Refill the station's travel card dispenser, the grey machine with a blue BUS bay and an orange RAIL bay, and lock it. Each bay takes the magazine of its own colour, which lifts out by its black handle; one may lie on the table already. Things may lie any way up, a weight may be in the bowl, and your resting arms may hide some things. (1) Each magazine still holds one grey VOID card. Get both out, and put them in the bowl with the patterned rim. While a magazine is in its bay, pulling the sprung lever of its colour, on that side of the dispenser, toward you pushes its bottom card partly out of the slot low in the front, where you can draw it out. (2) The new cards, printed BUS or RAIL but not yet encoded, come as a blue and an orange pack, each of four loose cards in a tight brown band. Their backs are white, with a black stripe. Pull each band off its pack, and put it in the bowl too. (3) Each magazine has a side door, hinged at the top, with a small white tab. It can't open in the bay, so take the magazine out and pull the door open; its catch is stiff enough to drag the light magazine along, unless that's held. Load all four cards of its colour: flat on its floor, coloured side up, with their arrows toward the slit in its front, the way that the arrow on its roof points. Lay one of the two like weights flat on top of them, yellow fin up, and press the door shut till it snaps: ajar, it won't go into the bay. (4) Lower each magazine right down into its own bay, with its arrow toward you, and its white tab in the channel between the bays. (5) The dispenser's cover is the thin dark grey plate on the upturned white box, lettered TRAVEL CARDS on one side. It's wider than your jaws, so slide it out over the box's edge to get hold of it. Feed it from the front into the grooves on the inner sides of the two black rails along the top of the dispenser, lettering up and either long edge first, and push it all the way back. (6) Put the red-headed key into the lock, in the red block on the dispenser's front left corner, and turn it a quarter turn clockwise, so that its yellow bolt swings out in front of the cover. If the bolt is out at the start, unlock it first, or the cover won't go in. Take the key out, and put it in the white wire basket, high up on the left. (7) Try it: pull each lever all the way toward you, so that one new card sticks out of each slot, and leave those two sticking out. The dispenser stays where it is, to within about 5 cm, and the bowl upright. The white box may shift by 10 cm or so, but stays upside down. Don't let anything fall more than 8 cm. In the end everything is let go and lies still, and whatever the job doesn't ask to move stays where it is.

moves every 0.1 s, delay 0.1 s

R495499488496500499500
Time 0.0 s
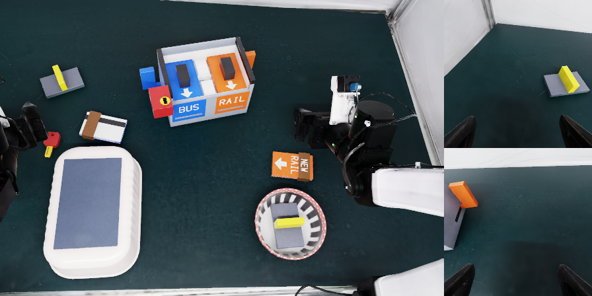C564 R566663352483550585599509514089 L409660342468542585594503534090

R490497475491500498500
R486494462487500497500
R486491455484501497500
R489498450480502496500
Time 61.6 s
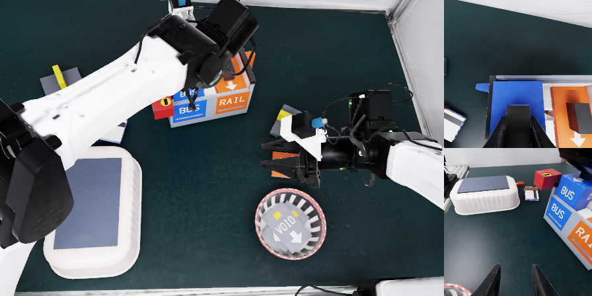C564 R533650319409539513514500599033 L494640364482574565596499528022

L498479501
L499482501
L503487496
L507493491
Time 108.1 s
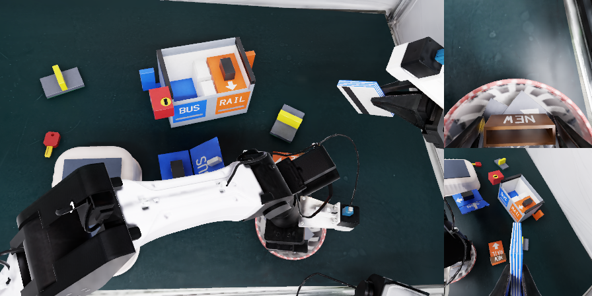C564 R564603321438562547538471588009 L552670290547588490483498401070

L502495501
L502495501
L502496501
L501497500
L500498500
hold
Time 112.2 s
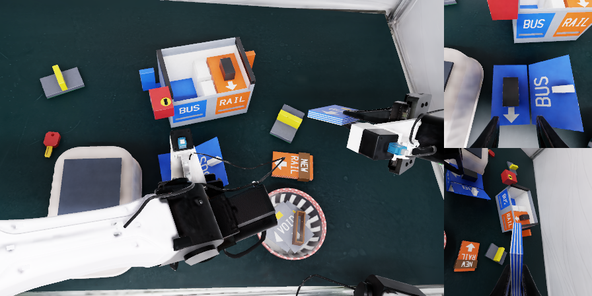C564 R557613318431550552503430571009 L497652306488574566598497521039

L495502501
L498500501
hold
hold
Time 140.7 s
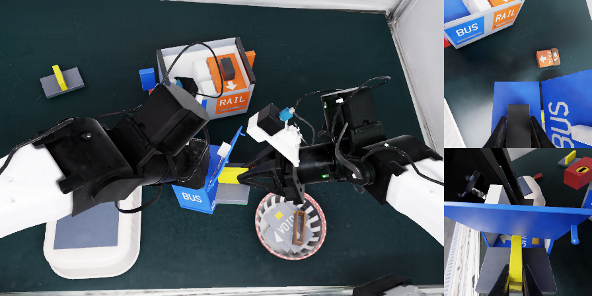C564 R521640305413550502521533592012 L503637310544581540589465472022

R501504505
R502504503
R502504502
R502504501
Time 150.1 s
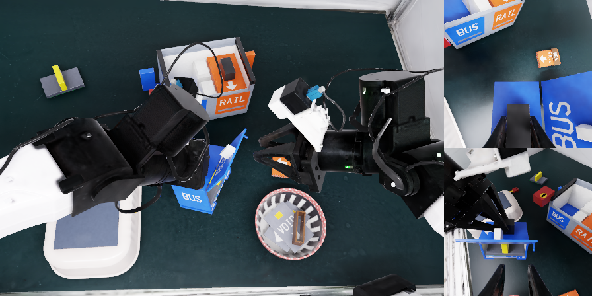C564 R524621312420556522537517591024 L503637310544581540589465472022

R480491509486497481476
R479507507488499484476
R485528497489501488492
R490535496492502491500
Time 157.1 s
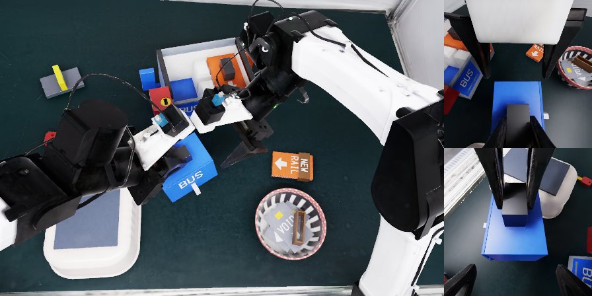C564 R508645321440571464447499585086 L495640312568560542554499416022

R500497499 L500503500
L500503500
L500503500
L500502500
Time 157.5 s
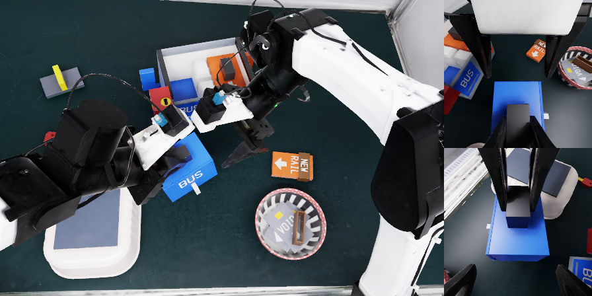C564 R509645320440571463447500585086 L495640312568560542554499416022

L500502500
L500502500
L500502500
hold
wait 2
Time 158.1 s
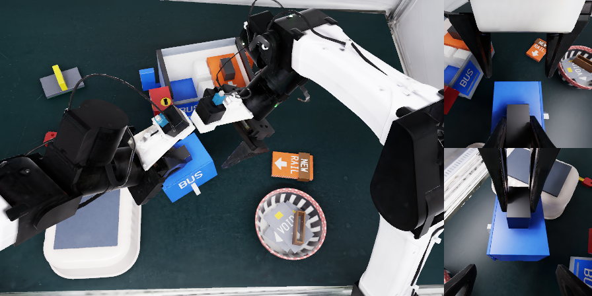C564 R509645320440571463447500585086 L495640312568560542554499416022

hold
R495505498
R490510495
R491510495
R490513493
R491511496
R492512496499501501500
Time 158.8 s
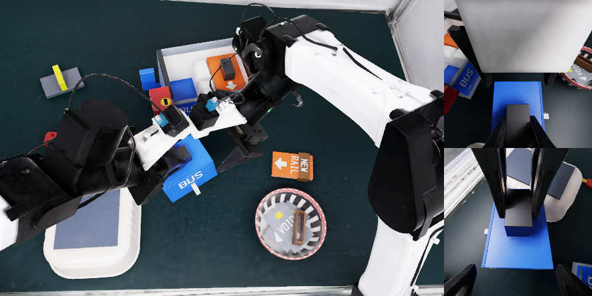C564 R506648319441571463446499584086 L495640312568560542554499416022

R493510496
R494509496
R494510496
R493511495
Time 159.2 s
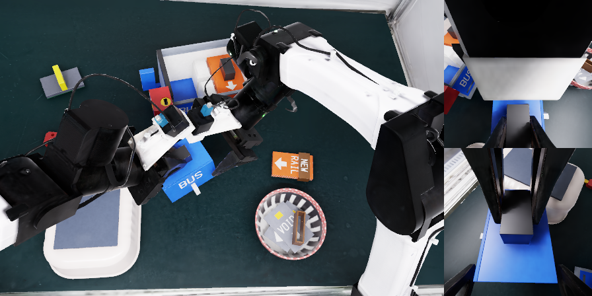C564 R504650318440571463446499584086 L495640312568560542554499416022

R493511495
R495509496
R496506496
R498505497
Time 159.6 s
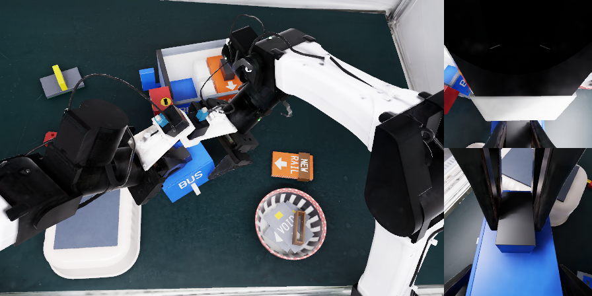C564 R503651317440571463446499584086 L495640312568560542554499416022

R499505497
R499505497498501500460
R500505497498501500460
R499503498499500500460
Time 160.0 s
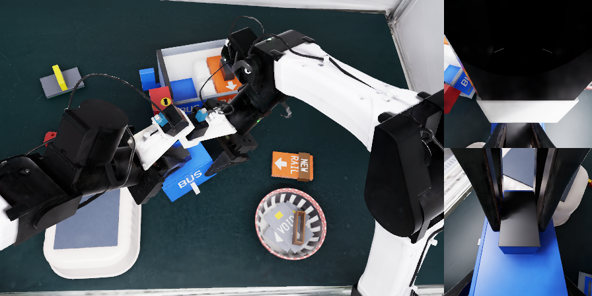C564 R502652317440571463447499584062 L495641312567561542554499416022

R499502498499500500460
R500501499499500500460
R500501499499500500460
hold
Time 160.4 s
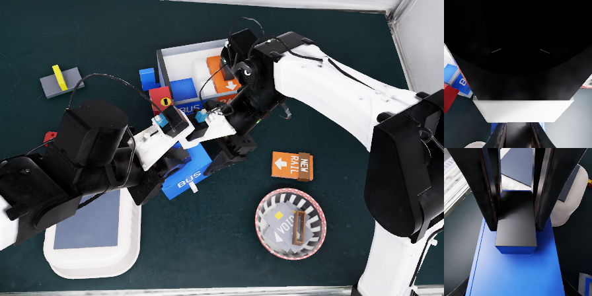C564 R502652317440570462447500584062 L495641311567561542554498416022

hold
hold
L500498501
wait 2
L501498501
L501498501
L501498501
L501498501
L501498501
L501498501
L501498501
L501498501
L500498501
L500498502
L500498501
L501498501
L501498501
hold
L501498501
L501498501
L501498501
L501498501
hold
R500500499500500500517
R500500499500500500517 L500498501
R500500499500500500516 L500498501
L499502498
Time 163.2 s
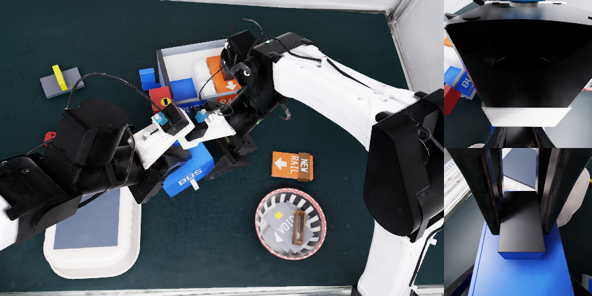C564 R502652316440570461447501585077 L495639313568558544554500416022

L498505496497501502490
R499499502 L498506496497501502490
R507491507 L498506496497501502490
R515483512 L499505496497501502490
R524477513502501500500 L499505496
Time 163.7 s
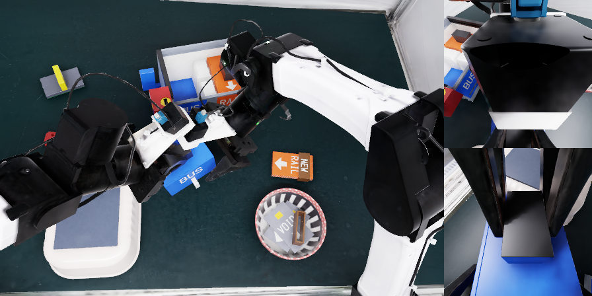C564 R503652316440570460446502584078 L495640312568559543554499416022

R529474514502503500500 L499504497
R532487499501503499500 L493498498496495498490
R532496486502502499500 L487493499493489494490
R530505476503500499500 L483484501491484491490
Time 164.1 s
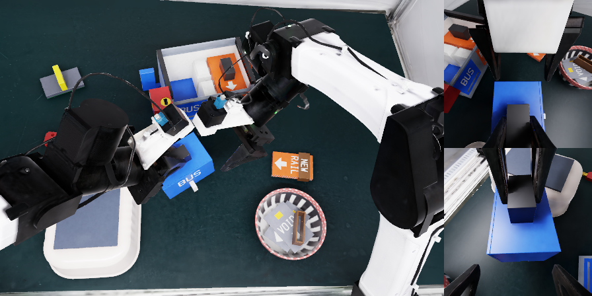C564 R512650317439569461450506587078 L494640312567561542556496417022

R528508476506499500500 L480476504489479488490
R519511485508497502500 L482471508488477489490
R511513491509495503500 L486468512487475489490
R505507500510495503500 L493464517487475491490
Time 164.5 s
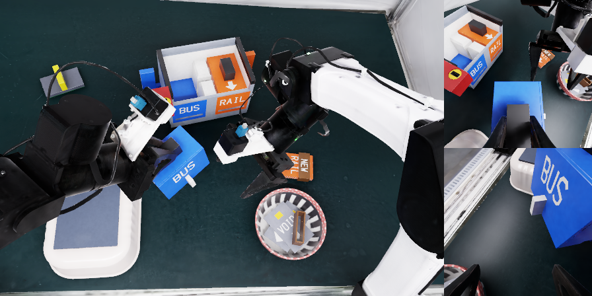C564 R519655307440568458449509586078 L491633313565559548569481430022

R502501505510497502500 L496462519487474492490
R502496508509498502500 L499465523487473495490
R502495507508499501500 L501473526485473498490
R503494506507499501500 L499490518487479500490
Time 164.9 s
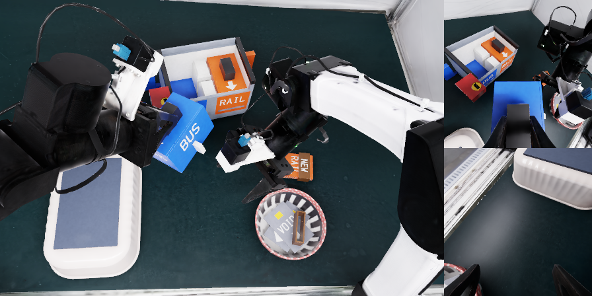C564 R519656307440568458447506585078 L492617321558558557581469450022

R503494505507499501500 L498495519488479503490
R503495505506499500500 L499495521488477505490
R503497504504499499500 L505492529489474508490
R503500503 L506491533491472509490
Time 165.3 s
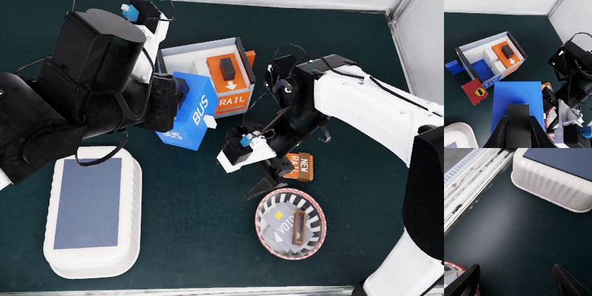C564 R519654308439569461446501584078 L496611329546565560589465470022

R502501502 L502502532492471512490
L497512531492471516490
L494524530494471519490
L492531530495471521490
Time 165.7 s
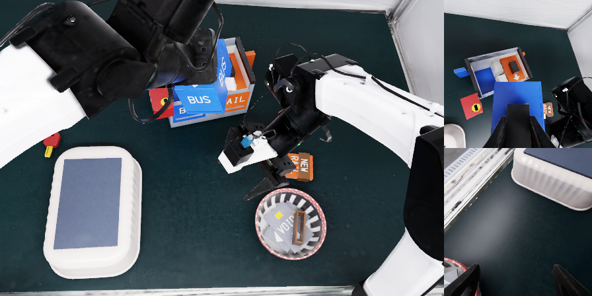C564 R520655308440570461446500584078 L502609342526572564596471493022

L488539527498473522490
L485543525499474522490
L481536516500479519490
L481531514502482518490
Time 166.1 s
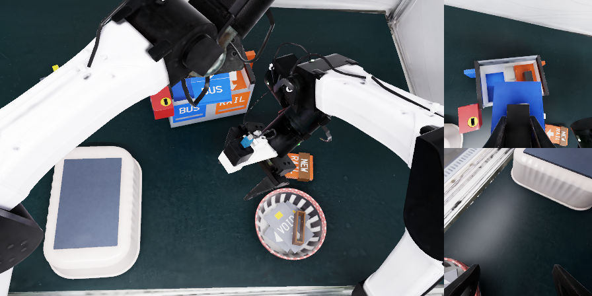C564 R519655309440571462446500584078 L505621352502576565598485515022

L480526512503485516490
L482518510504488514490
L482517511503491512490
L480515511503493511490
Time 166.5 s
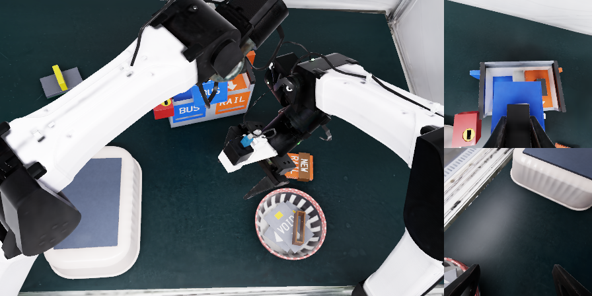C564 R519655309440571462446500584078 L504628355491576565597492523022

L480512513503494510490
L481511512503494509490
L480514512502494509490
L481516512501495510490
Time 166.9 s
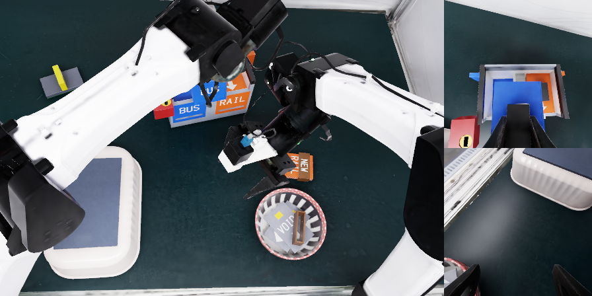C564 R519655309440571462446500584078 L503628357490575566597491525022

L482517510501496510490
L483518510501497510490
L483517509501497510490
L483515508500497510490
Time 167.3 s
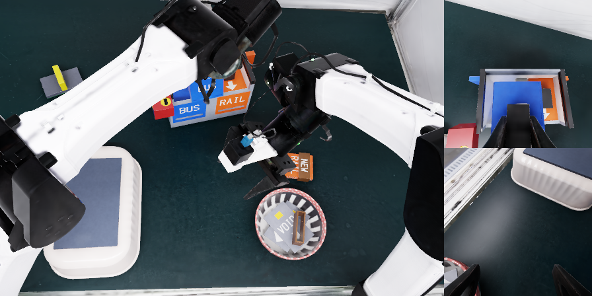C564 R519655309440571462446500584078 L502631360489575566596491525022

L485512505500497510490
L486512503500497510490
L487510502500497509490
L486507502501497509490
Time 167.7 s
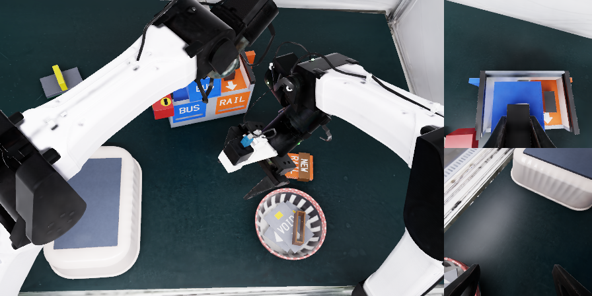C564 R519655309440571462446500584078 L501632361488575565596492526022

L486506502501497509490
L487506501501498509490
L489506501500498507490
L491507499499498506490
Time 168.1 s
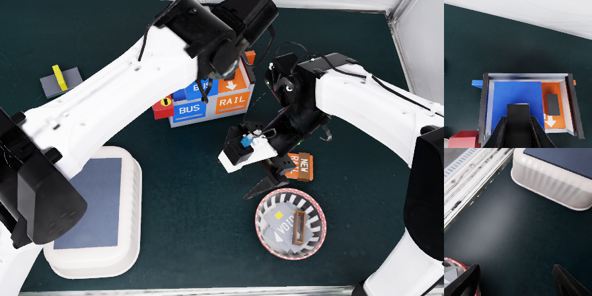C564 R519655309440571462446500584078 L499632361484573566596496527022

L494505499499499504490
L496504498
L498501498
hold
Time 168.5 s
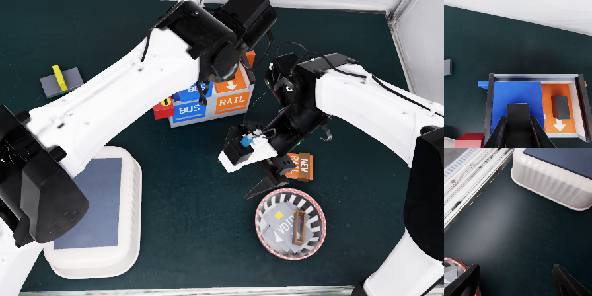C564 R519655309440571462446500584078 L498635361481573565596501528022

L500496500
L501496500
L501496500
L501496500
L501496500
L500496500
L501496500
L501496500
L501496500
L500496500
L501496500
L501496500
L500497500
L500497500
L500497500
L500497500
L498498502
L496498503
L494498504
L494498505
